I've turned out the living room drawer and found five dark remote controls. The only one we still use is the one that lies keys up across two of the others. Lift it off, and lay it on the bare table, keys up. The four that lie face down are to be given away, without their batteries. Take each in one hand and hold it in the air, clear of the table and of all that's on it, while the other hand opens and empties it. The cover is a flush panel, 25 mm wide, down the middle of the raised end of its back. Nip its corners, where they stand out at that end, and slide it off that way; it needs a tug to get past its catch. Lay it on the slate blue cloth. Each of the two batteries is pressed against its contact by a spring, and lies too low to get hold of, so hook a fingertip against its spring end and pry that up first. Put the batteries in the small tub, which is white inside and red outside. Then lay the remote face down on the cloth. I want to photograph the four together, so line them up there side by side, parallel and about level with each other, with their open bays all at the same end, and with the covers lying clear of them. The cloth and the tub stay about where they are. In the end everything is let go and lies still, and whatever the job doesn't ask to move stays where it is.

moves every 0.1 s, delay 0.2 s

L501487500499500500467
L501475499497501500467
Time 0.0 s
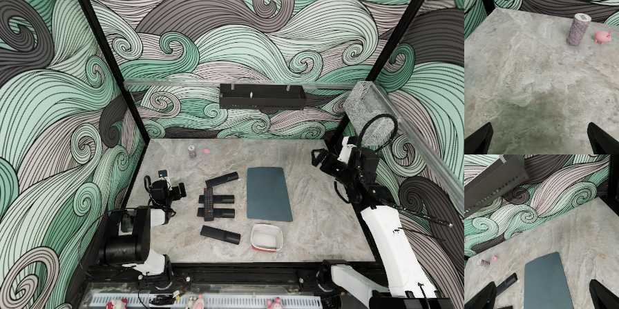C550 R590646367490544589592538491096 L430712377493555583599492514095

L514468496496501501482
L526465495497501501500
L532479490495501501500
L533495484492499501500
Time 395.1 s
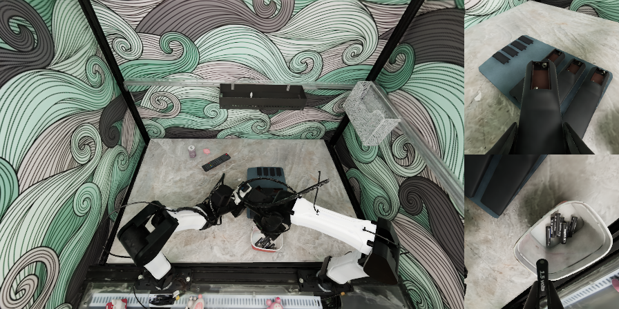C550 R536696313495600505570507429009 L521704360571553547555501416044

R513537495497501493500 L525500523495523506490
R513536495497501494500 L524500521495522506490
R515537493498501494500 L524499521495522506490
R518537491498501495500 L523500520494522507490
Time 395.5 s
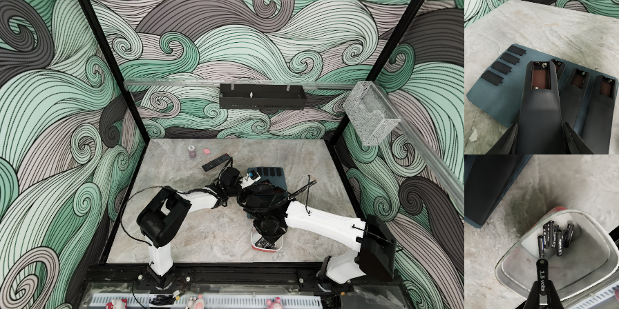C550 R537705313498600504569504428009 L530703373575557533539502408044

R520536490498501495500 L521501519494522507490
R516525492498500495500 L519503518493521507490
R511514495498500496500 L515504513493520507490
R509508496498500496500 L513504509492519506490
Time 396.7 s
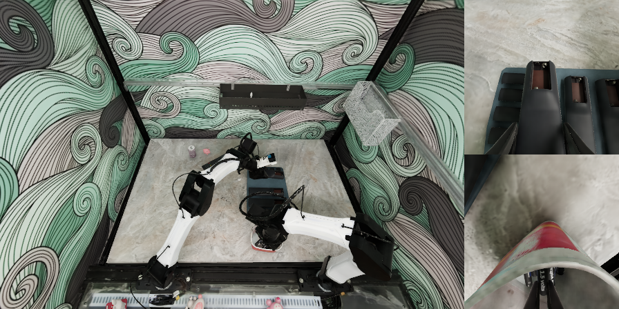C550 R541715310501600502569501428009 L547707394573569504502504400044

L500502496494506500490
L499501494494505500490
L498500491493504500490
L496499489493503499490
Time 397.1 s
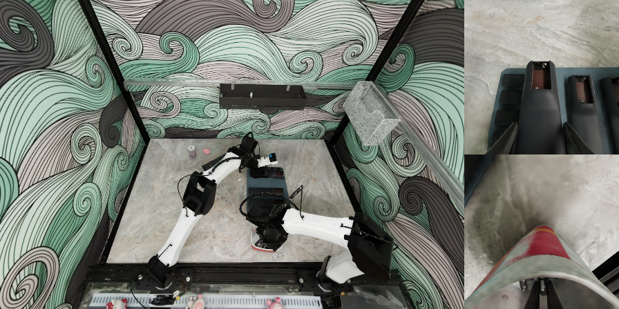C550 R542716310503600502569499428009 L548708396572569503499505400044

L497497491494503498490
L498496492494503498490
L498496492494502498490
L498497493495502499490
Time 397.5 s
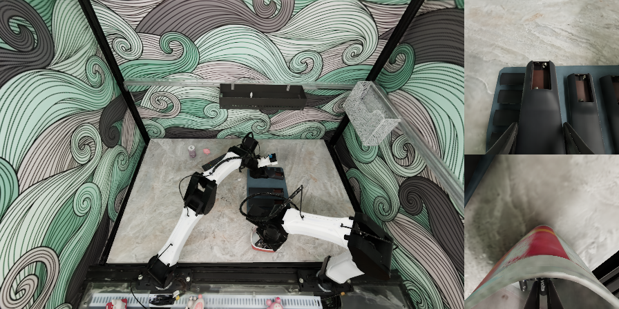C550 R542716310503600502569499428009 L548709395572570501498503400044

L499498495496501499490
L500498497
hold
hold
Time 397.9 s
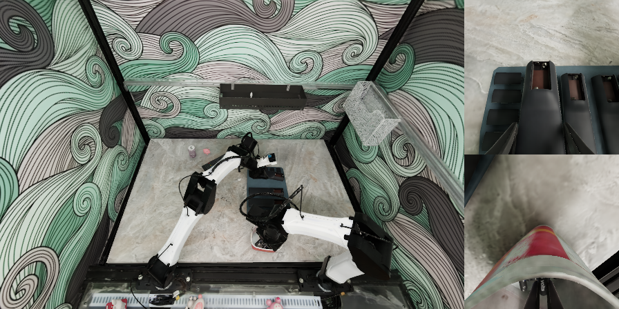C550 R542716310503600502569499428009 L547708393572569497497499400044

L500503500
L499503500
L500502501
hold
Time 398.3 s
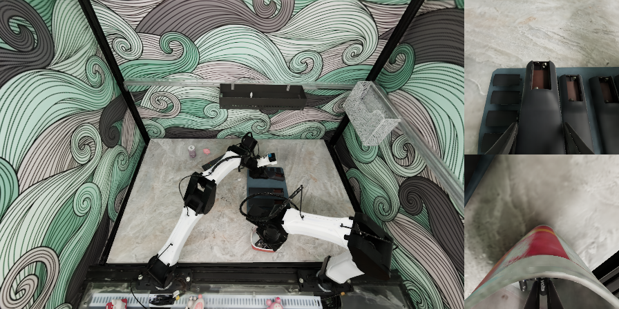C550 R542716310503600502569499428009 L547707393573569496496498400044

R499500500500500500514 L500501501501500500508
R499500500500500500509
R499500500500500500505
hold
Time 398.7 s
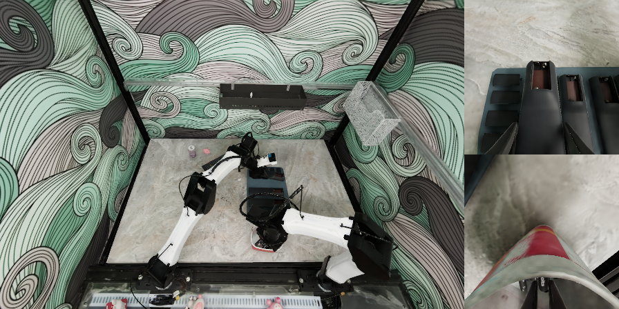C550 R542716310503600502569499428020 L547708393573569496496498400044

hold
hold
hold
R499488501 L500508499
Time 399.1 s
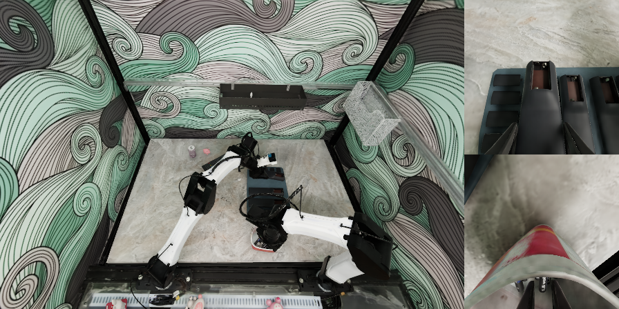C550 R542716310503600502569499428019 L547708393573569496496499400045

R499477500 L501515499
R499464500 L502518500
R502459498 L504512503
R505460496 L506508505
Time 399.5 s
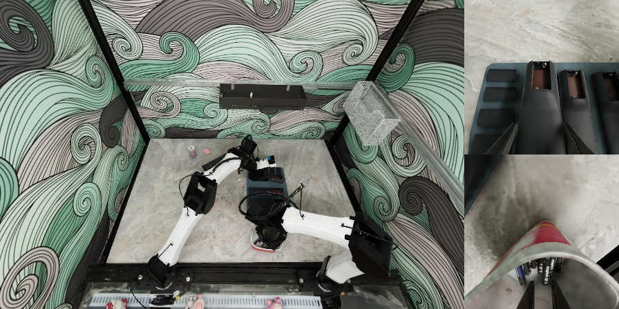C550 R540711311503600502569500428019 L547714392572569495496496400045

R512467492 L504513503
R517475489 L503518500
R518479489 L502519499
R514481491 L502516499
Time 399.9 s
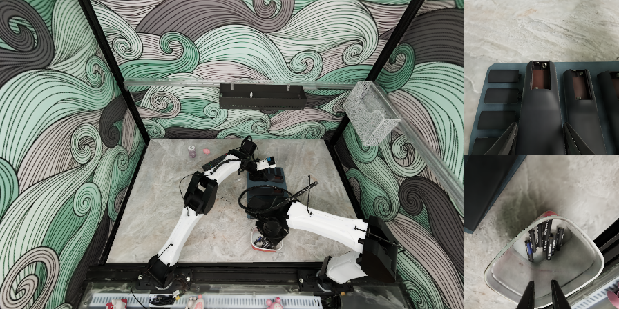C550 R541701310502600502569500428019 L548715394573568497496499400045

R510485494 L502511500
R507490496 L502510499
R505494497 L501510499
R503495498 L500513498
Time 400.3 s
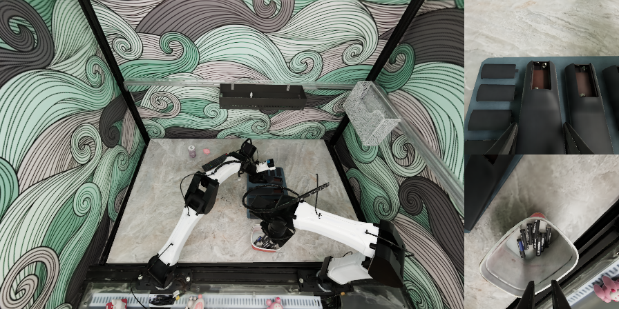C550 R544697308504600501569498428019 L548718394573568497496499400045

R502495499 L500513497
R501495499 L498515496
R501495499 L497514496498499503500
R501496500 L497513496498499504500
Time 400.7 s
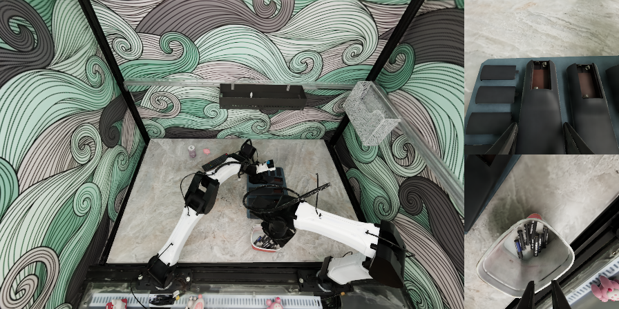C550 R544697308504600501569498428019 L548720394575566497496501400045

R500497500 L497510496498499504500
L497510497498499504500
L497510497498499504500
L497510497498499504500
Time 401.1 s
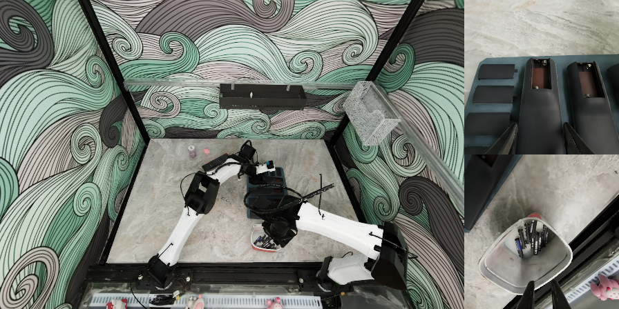C550 R545696308503600502569499428019 L548721394575566497496501400045

L497509497498499504500
L497509497498499504500
L497509497498499504500
L496509498498499503500
L497508499498499503500
L497507499
L499505499
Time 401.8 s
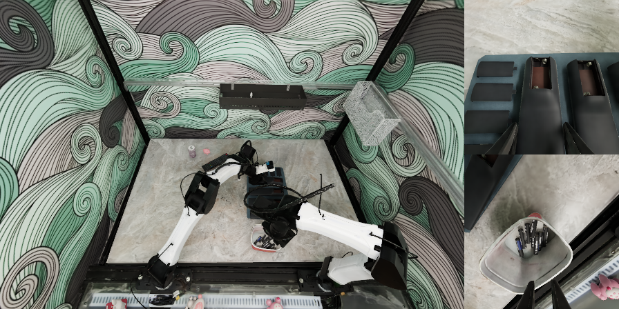C550 R545696308503600502569499428019 L548722394574568497496500400045

hold
L502494501
L502495501
L502495501
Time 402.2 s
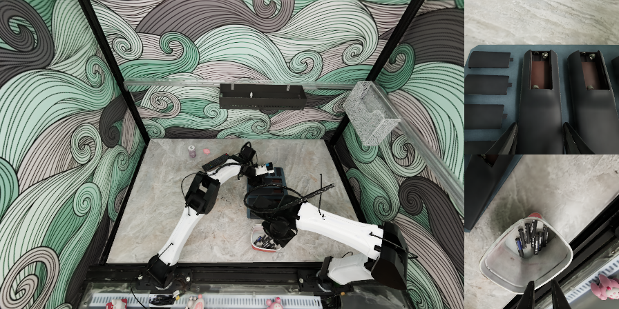C550 R545696308503600502569499428019 L547724393572570496497498400045

L502495501
L502495501
L502495501
L502495501
L502495501
R500501500500500500521 L502495501501500498514
R500501500500500500521 L502495501501500498508
R500500500500500500512 L502496501
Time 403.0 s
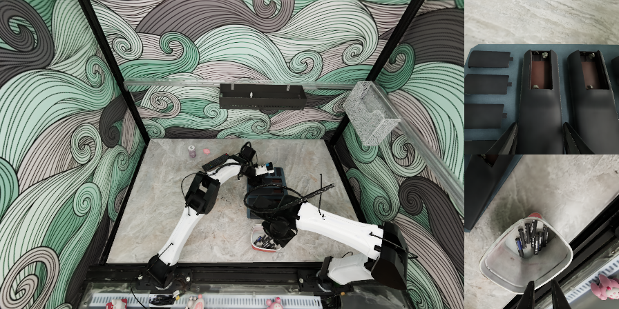C550 R545696308503600502569499428027 L547724393571570496497498400049

L502496501
L502496501
L501496500
L501497499
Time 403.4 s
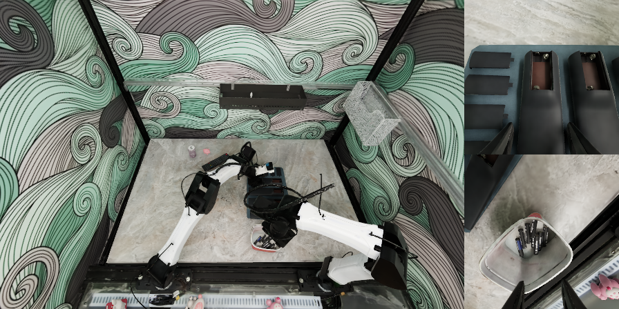C550 R545696308503600502569499428039 L547724393572569497497498400053

R503490504500503500500 L502494500
R506480509500505500500 L503489502
R514477518500512500500 L503486503
R524480525499517499500 L503483504
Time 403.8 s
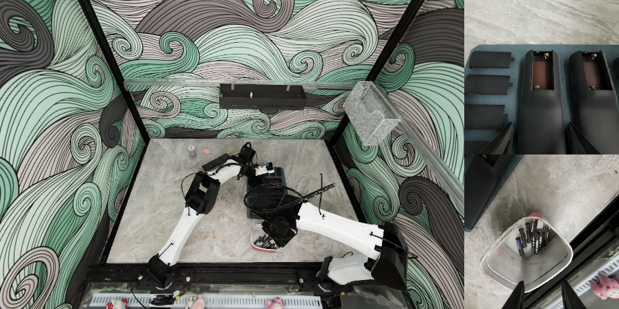C550 R544693309502600503568501427039 L547725393572569497497498400053

R533490528498521498500 L503482503
R536496528497522498500 L502484501
R527499519498516498500 L501489499
R527500517498515499500 L500488498
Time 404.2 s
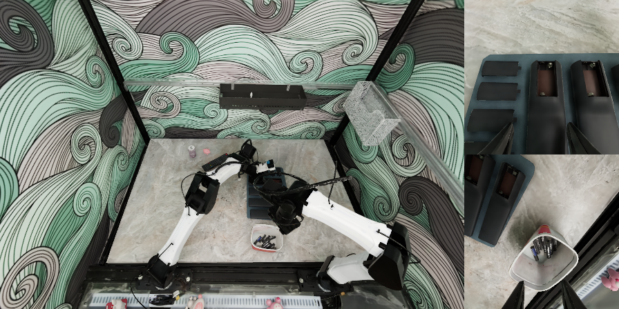C550 R551688319502600503551501414039 L548719395573568498498500400053

R528500519499517499500 L499486497
R525501516499515499500 L499486498
R529501516499516499500 L500480498
R531501516499518499500 L500474498
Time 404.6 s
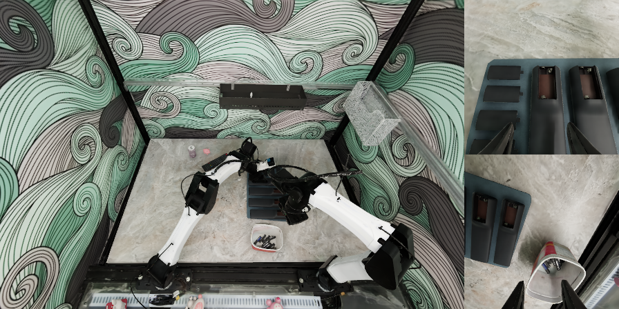C550 R560688326502600502533501406039 L548716395573569498498500400053

R528501514499516499500 L500477498
R531501513499517499500 L496474497
R534500513499518499500 L492474494498499501500
R529500510499515500500 L492476494
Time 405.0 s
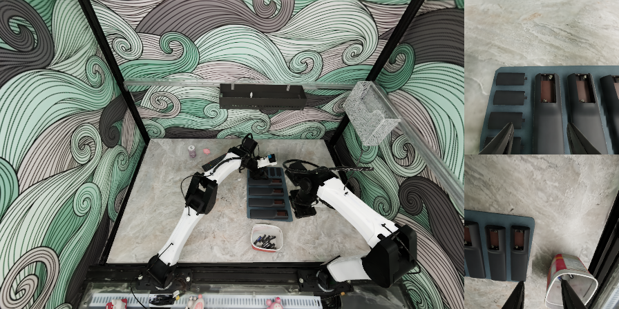C550 R568688331503600501517500402039 L548710396573568498498500400053

R531500509499516500500 L482470491500496500500
R530501506499515499500 L470465489501493499500
R530501506498515499500 L464462491503491498500
R532501504498516500500 L463457502507489496500
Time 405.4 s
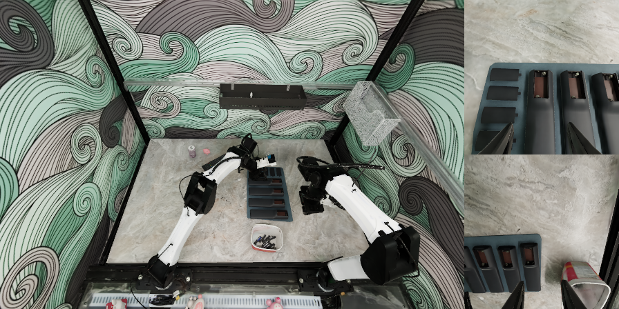C550 R577688335503600501499501400039 L543711389570571494499492400053

R531501503499516500500 L462461506509488496500
R530501501499516500500 L462471503507489498500
R527500500499514500500 L461475500506489499500
R522500499499512500500 L463476501506489499500
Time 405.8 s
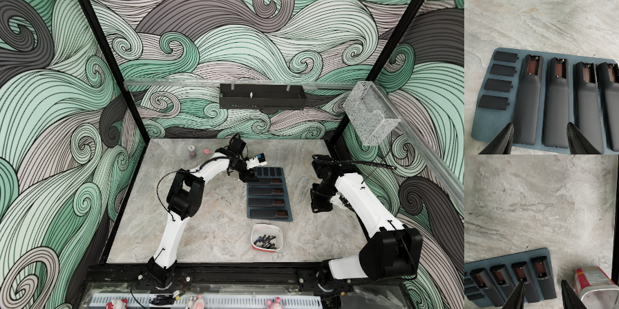C550 R587688337502600500482500402039 L530702386572570502509494401053

R518500499499510499500 L465477501506490500500
R514500498499507499500 L472478503506491500500
R509501498499505499500 L477480504506492500500
R506501499499503500500 L480484503505493500500
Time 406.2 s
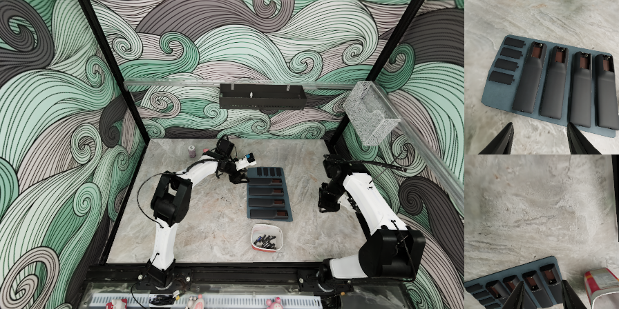C550 R593688337502600500471500404039 L519698384572569510518495402053

R503501499 L482486502504494501500
R503501499 L484486503504495501500
R502501499 L486486504504495501500
R502501499 L486487503504496501500
